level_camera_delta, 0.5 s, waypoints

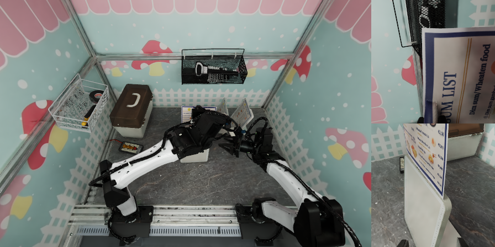R 186 649 403, -88 27 40, 42 2 91, 38. L 56 455 439, -1 20 98, -3 98 -20, 8. Camera 881, 0 78 62, 100 0 0

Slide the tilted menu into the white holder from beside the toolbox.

R500500500500500500499 L498519501500500499492
